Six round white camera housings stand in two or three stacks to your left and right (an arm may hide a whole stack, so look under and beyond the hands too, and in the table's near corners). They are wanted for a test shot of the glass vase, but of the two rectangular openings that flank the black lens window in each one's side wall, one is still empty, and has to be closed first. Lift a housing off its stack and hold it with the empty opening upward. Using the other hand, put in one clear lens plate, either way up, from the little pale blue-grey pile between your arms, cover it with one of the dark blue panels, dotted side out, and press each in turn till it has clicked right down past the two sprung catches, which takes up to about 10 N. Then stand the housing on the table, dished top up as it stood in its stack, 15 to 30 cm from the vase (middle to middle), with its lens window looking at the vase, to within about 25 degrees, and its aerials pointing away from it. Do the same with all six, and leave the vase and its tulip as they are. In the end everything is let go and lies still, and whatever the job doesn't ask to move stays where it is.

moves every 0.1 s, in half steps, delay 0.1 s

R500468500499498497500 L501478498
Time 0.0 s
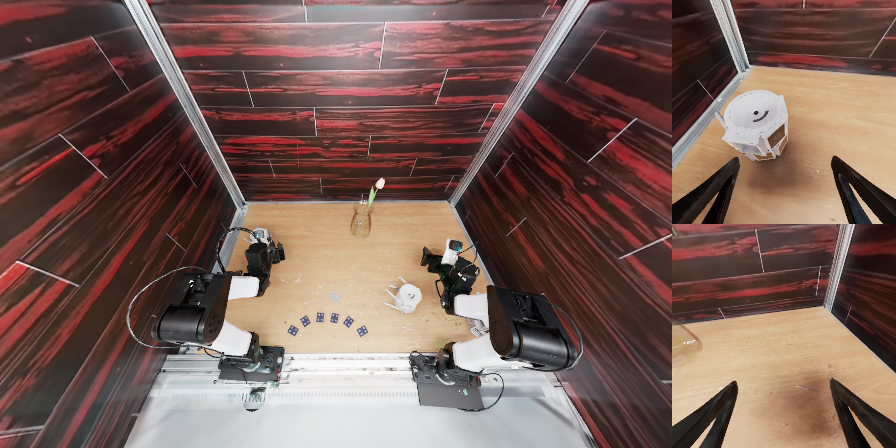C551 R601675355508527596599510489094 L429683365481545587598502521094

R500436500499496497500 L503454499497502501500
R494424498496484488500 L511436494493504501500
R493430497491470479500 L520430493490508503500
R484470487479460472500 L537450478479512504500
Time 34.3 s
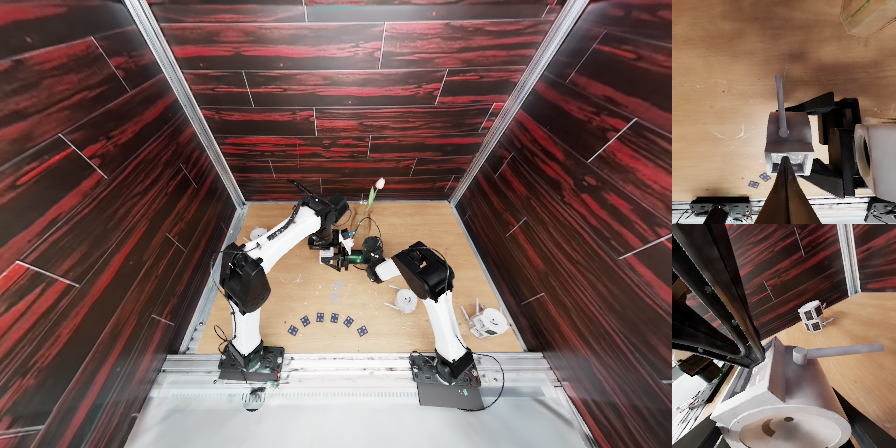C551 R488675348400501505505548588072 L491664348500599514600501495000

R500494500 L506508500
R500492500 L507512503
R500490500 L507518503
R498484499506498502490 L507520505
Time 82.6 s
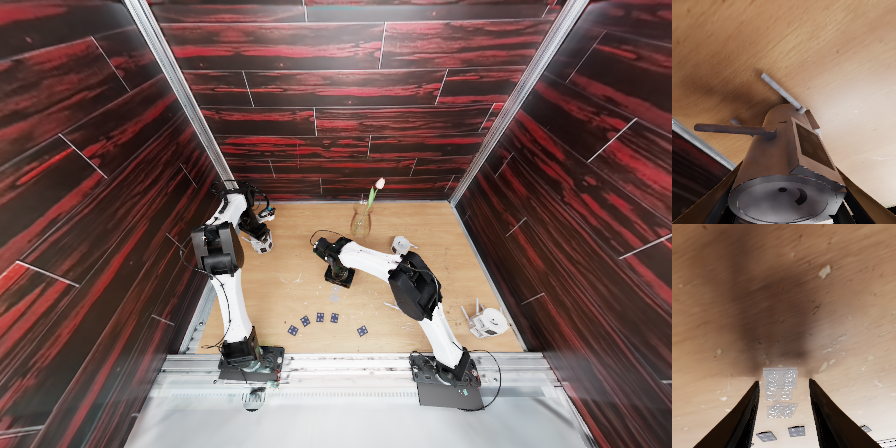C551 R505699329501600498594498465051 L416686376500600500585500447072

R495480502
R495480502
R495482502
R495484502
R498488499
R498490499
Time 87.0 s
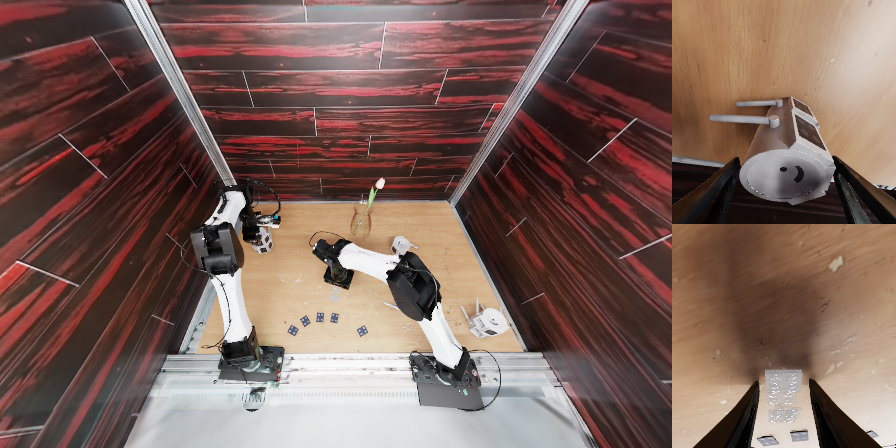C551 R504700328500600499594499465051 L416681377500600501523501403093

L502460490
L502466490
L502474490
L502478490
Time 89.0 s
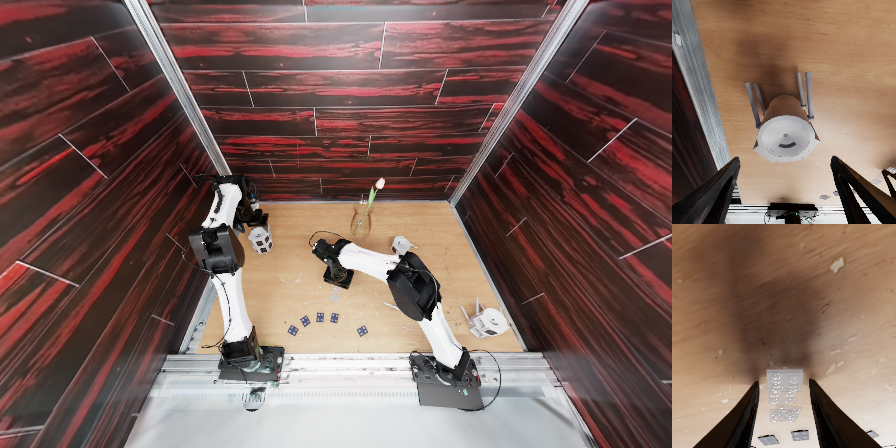C551 R503700329500600499594500465051 L416672376501600500596499527093

L497498501499332502500
L497498501498332504500
L496498500498332504500
L496498500498332504500
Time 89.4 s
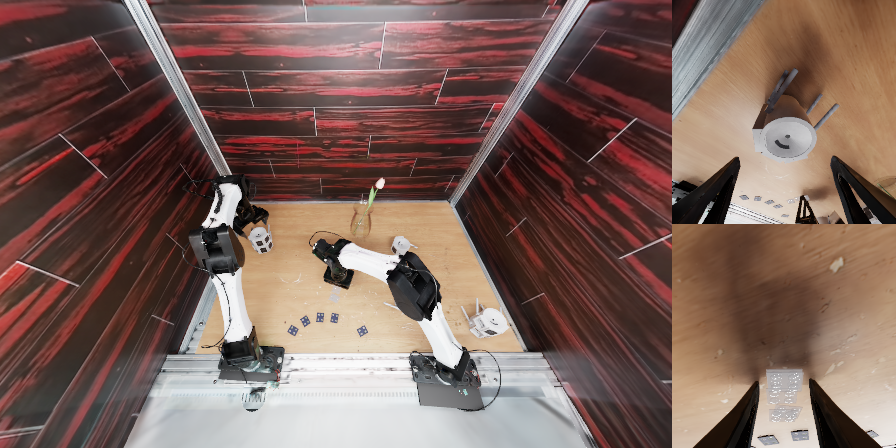C551 R503700329500600499594500465051 L416672376503600500548499588093

L496498500498332504500
L496498500498378504500
L496498500498422504500
L496498500498460504500
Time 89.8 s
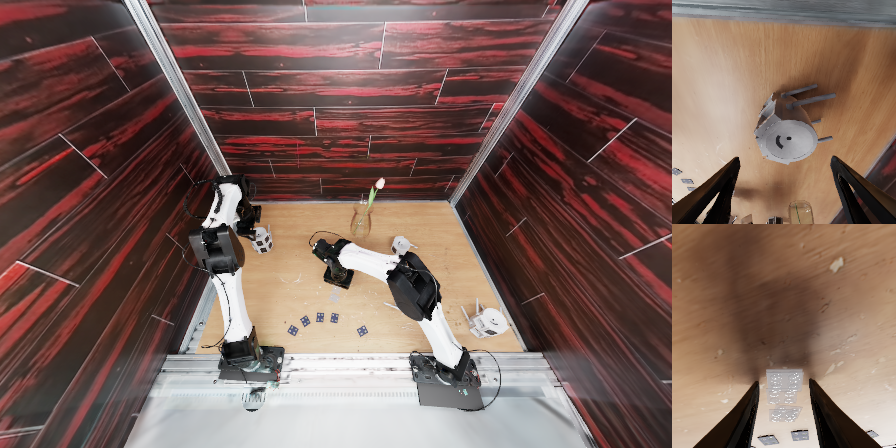C551 R503700329500600499594500465051 L416672376503600500487500599093

L496498500498478506500
L494498500498486506500
L494498500498492506500
L494500498498496506500
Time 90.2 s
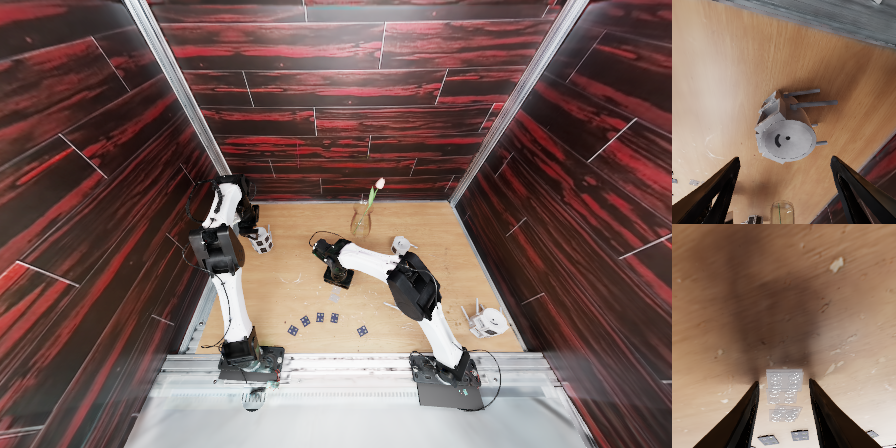C551 R503700329500600499594500465051 L416672377503600501478500598093

L495500496
L497502497
hold
hold
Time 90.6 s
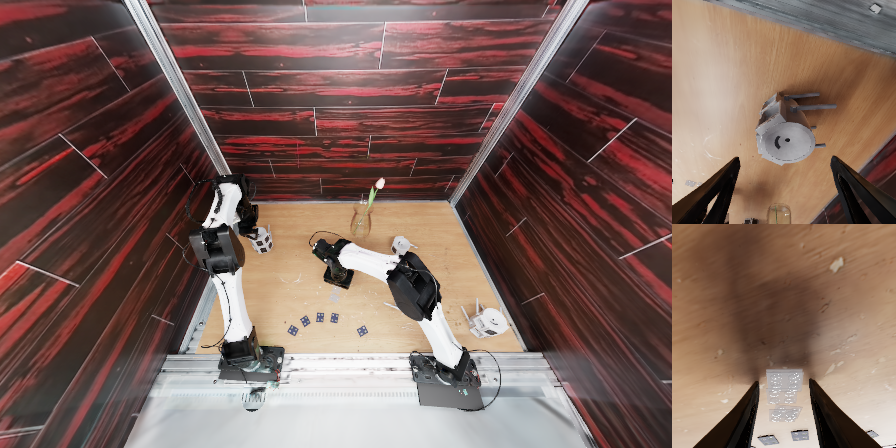C551 R503700329500600499594500465051 L415672376501600500477500597093

hold
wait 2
L507510509
L513522516501500498500
L513532516
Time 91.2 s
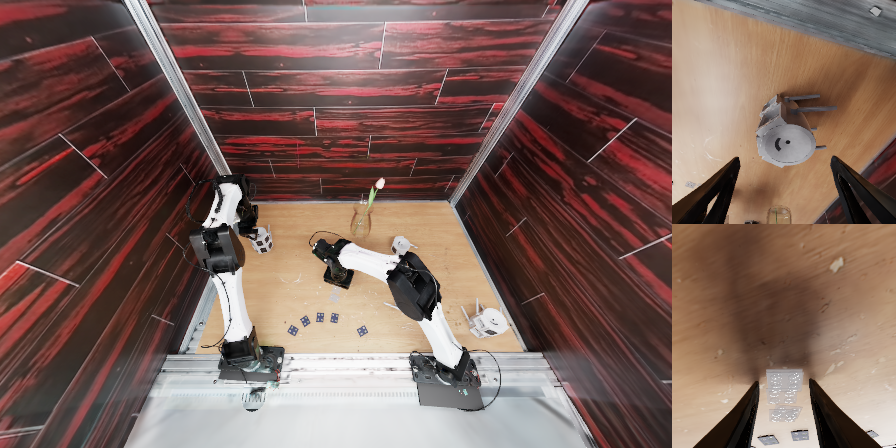C551 R503700329500600499594500465051 L416673376500600499477501597093

L510536513
L505538509
L502540505
L501526507
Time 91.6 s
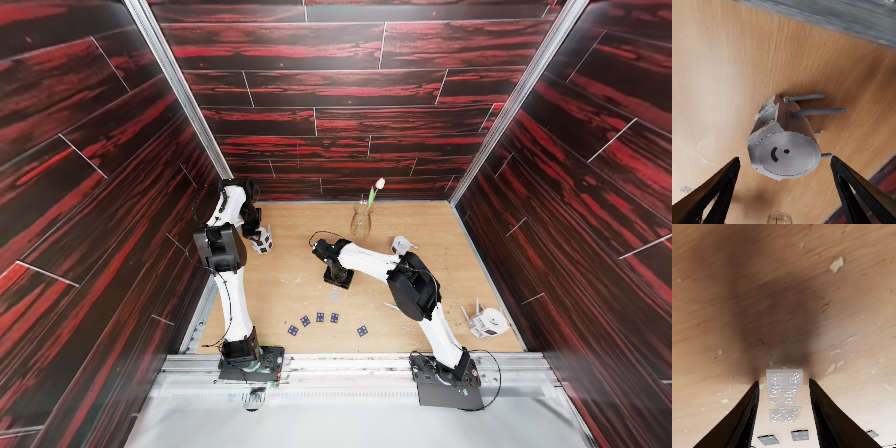C551 R503700329500600499594500465051 L417680377501600497477503597093

L501518507506498500500
L501516507506498500500
L503516503506498500500
L502506505506498500500
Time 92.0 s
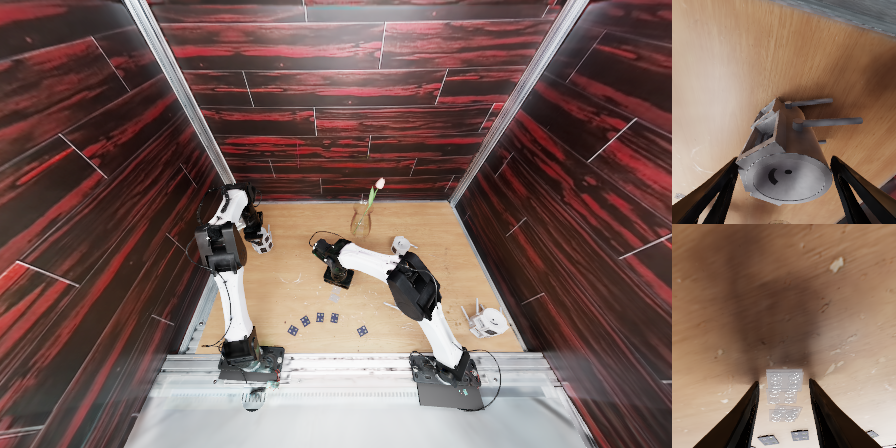C551 R503700329500600499594500465051 L417684377501600496477504597093

L502502505508498501500
L502500505508498501500
L502504501508498501500
L503498503508500501500
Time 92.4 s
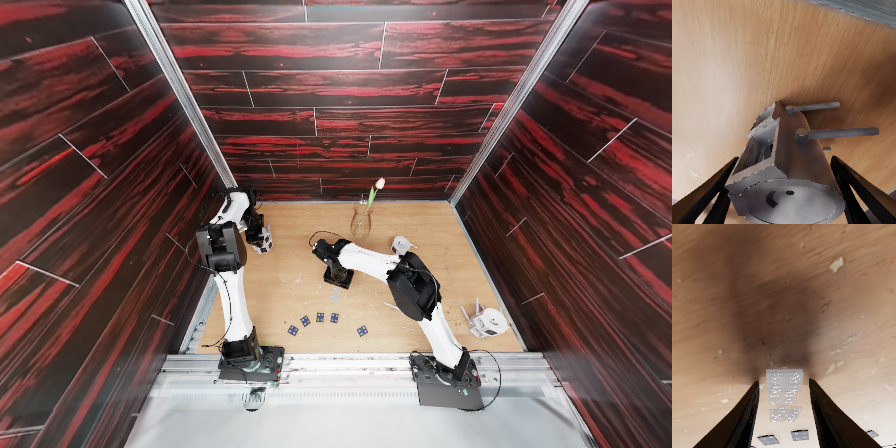C551 R503700329500600499594500465051 L417688376501600495477505597093

L501488507511500500500
L501478509511500500500
L501478507511500500500
L502476505508500501500
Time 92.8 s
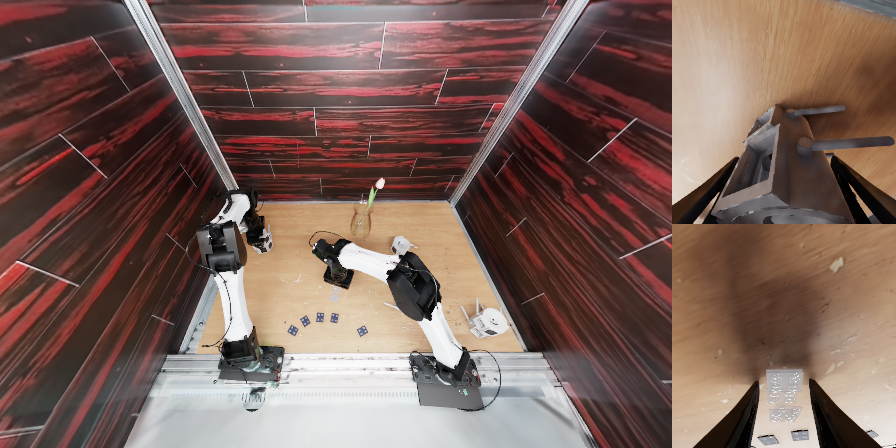C551 R503700329500600499594500465051 L417690376501600496477504597093

L503476503508500501500
L503476503508500501500
L501478503508500501500
L501482503506500500500
